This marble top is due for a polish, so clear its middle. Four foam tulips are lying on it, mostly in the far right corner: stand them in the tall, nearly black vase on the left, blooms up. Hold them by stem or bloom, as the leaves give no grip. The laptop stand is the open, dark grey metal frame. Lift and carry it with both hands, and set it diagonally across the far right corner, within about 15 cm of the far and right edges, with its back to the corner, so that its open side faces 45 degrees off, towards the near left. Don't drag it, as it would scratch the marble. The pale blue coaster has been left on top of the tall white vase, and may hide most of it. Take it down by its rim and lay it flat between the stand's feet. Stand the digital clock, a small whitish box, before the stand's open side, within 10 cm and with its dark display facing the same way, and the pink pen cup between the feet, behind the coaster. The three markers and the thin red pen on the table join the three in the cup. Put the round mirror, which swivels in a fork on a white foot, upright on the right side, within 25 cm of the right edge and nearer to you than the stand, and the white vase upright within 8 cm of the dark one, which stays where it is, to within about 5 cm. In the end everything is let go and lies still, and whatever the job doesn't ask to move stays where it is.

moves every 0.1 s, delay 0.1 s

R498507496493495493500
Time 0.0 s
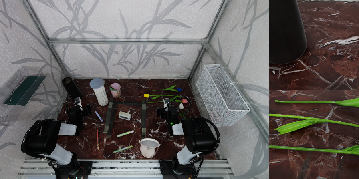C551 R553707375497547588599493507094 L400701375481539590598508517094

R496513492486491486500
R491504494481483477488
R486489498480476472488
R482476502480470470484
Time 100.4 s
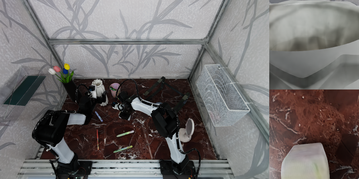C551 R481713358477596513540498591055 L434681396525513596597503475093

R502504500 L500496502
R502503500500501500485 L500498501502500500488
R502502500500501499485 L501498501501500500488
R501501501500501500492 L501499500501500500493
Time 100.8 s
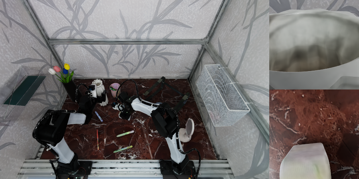C551 R481714358477596513541498591045 L434680397525511596597503475085

hold
hold
hold
R500500500500500499460 L499501500499500500460
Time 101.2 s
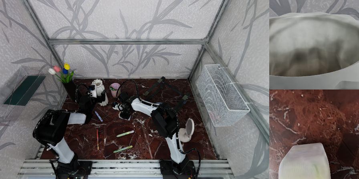C551 R481714358477596513541498591041 L434680397525510596597504475082

R500500500500500499460 L499501500499500500460
R500500500500500500472 L500501500499500500460
R501500500500500500473 L501501500499500500460
R501500500500500500473 L500501500499500500460
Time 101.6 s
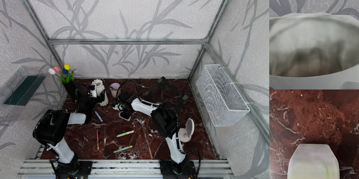C551 R481715358477596513541498591028 L434680397525510596597504475074

R501500499499500499490 L500502500
R502500498 L500504500498500500490
R503494496498500498490 L500501499496500501490
R505488494497500497490 L499498499495500501490
R505474496498500498490 L501485498495501501490
R503460500500501500490 L502473496496502501490
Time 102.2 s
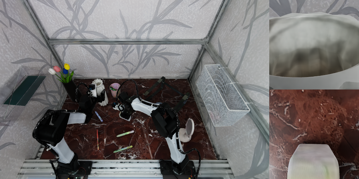C551 R482714358478597512541498591028 L434680397524512596597504475074

R521460506502506502490 L500461493499505500490
R540464508504511504490 L496449492504507499490
R563471506504515503490 L478447487508510498490
R574475507504517503490 L459445485513510497490
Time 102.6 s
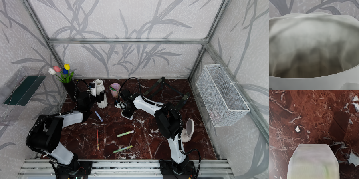C551 R489709358481598511547499588028 L433678395528524593595502470074

R571477509505517504490 L444446483515508498490
R568480508505516504490 L442453479515508499490
R564484509506515503490 L445460478514506501490
R560487509506514503490 L447463480515504502490
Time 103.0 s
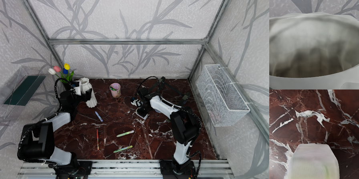C551 R511706359484598514562499578028 L413672393529521593596499471074

R537497508506508503490 L465475486515502504490
R516505505506503503490 L484485492516501505490
R501504503505499503490 L501492496515502505490
R496498501504498502490 L507497499514504504490
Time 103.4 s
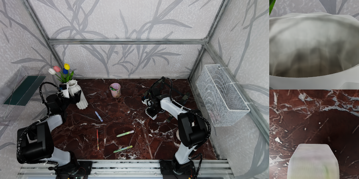C551 R528708361486598517574499567028 L395673388524519595597498476074

R495492503504498503490 L506494499513503504490
R495491503504498502490 L505488500514503505490
R495492502504498502490 L505491499512502504490
R496492502503498502490 L504495499510502503490
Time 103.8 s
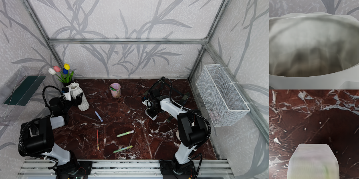C551 R528709360486597518574499567028 L396679388526517595597499474074

R496492502503498502490 L504500498508502502490
R496492501503498502490 L504505498505502502490
R496492501503498502490 L504504497503501501490
R496492501503498502490 L503504496
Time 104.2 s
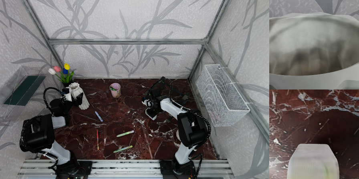C551 R528709361486597518574498567028 L396680389527512596596502473074

R497493501502498502490 L503504496
R498496500 L503504496
L503504496
L503504496
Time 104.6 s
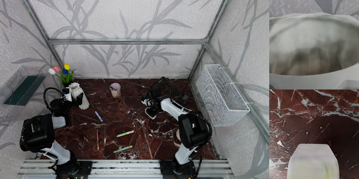C551 R527707361484597520573498569028 L396680389527511596596503473074

L503503497
L502503498
L502503499
L502503499
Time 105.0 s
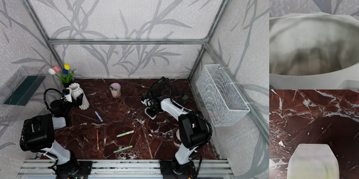C551 R527707361483597520572498569028 L396680388527510596596504473074

L501503500
L501503500
L501503500
L501503500
L501503500
L501503500
L501503500
L501503500
L501503500
L501503500
L501503500
L501503500
L500502500
L500503500
L500502499
R499506502501500500490 L500502500499501500514
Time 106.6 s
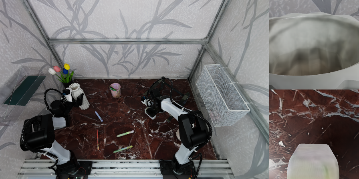C551 R527707361483597520572498569028 L397680388527510596596504473074

R498511504502500500490 L500502500499500500510
R499517504 L501502499499501500520
R499522504 L499496499502501500509
R500522503 L498492493503501501506
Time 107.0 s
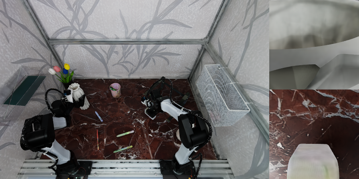C551 R527709361483596521572498569028 L398683388528513595596502471091

R500522501499501499490 L498491487503502501500
R501517501 L496492472502502502500
R500513501 L492489461502502504500
R500510501499500499516 L495493454498502510500
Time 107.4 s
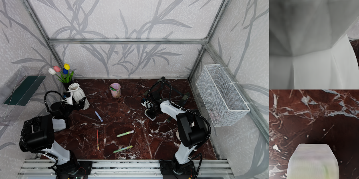C551 R527713361483596521572498569028 L398685383530516594595499470094

R501510500498500499516 L499500455493503516500
R501510499498500499530 L509508455487505524490
R502510497497500499516 L515517455482507529490
R503503494496500498508 L519521455478510534486
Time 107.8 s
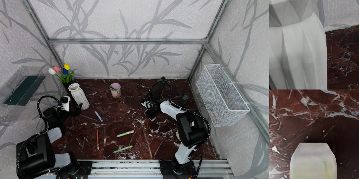C551 R527713361483596521572498569054 L398681369529524593594512467087

R505495490495500498500 L519525455476511537491
R507478488495500497500 L519521460475514540487
R508461489497499497500 L516512463477516542492
R498451482500492496500 L513507469479518543488
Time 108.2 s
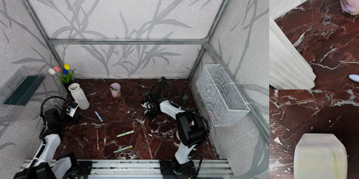C551 R528714358485597517572500569058 L406684358529547583583532453072

R490450473502486494500 L511505471480520542492
R476463452501476490494 L510504476482522542489
R466474438500470487494 L509501479483523541493
R462479431499467486493 L509501484484525540490
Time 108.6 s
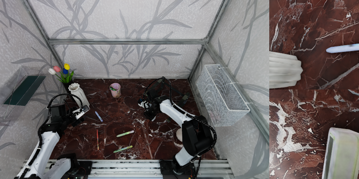C551 R521700350485597517560495580054 L416683352523573564547549427056

R464481430499467485500 L508501486485526539494
R467480433500468485494 L507499490486527538494
R466478435501468486495 L507498492487528537500
R466476437501467487500 L507496495488530536500
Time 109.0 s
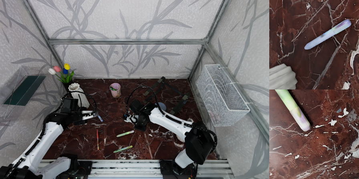C551 R506695327491599511523491597046 L425684349512588545504545411046

R465478438501467486500 L507496497488531536500
R464485442501469487500 L507495499488532535500
R462491446502471488500 L507495501487533535500
R475503466502481491500 L506495503488534534500
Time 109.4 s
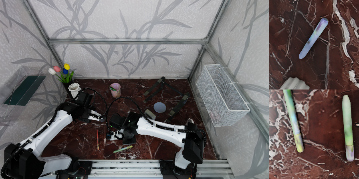C551 R489688306494599510485489598045 L434685350497595532460528413045

R485512485502491494500 L507495504488534533500
R500512499501498495500 L508497506489531529500
R504507504502500496500 L509499509491527525500
R505504503502500496500 L503507506494516517500
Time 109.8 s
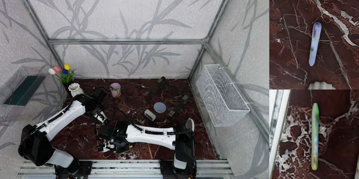C551 R483690298496599510472490595045 L442686353482595525428505430045

R506503503501500496500 L496514501496507510500
R506503503501500496500 L491509498498502506500
R506503503501500496500 L491505498499500505500
R506503502501500496500 L491501498499500504500
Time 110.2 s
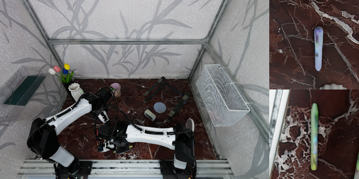C551 R483690299496599510472489595045 L445690354477594524422497437045

R506503502501500497500 L491500498499500504500
R505501502 L491500498499500504500
R504500501 L492500497499500505500
R504500500 L492500497499500504500
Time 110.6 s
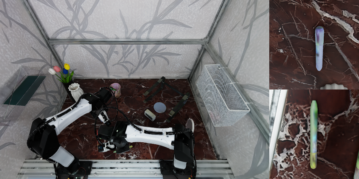C551 R484691299498599511472489595045 L444690355477594525422497438045

R502500500 L493501496498500504500
L495501497498500502500
L497500497
hold
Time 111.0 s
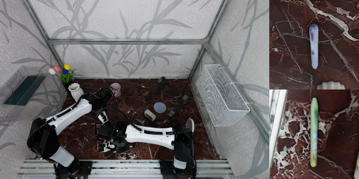C551 R484691299499599511472489595045 L443690354474594524422494438045

hold
hold
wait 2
L502510507503501499500
L505520513505502497500
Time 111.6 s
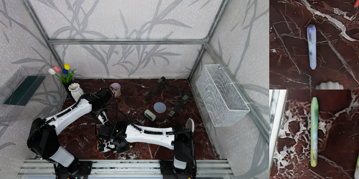C551 R484691299499599511472489595045 L443691354474594523422493438045

L504537516506502497500
L504546518506502497500
L504546516505501498500
L504540515504501498500
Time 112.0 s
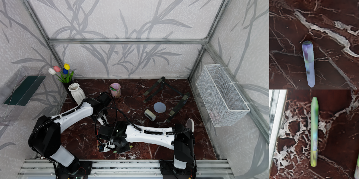C551 R484691299499599511472489595045 L441703354473594523421492439045

L505531516505500497500
L503526515505500497500
L502521513504500498500
L502516511503500498500
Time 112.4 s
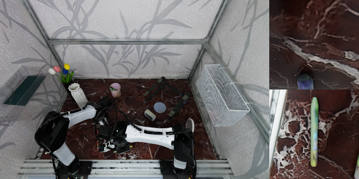C551 R484691299499599511472489595045 L440715355473594523421492439045

L502512510503500498500
L501511509503500498500
L502511507
L502511505
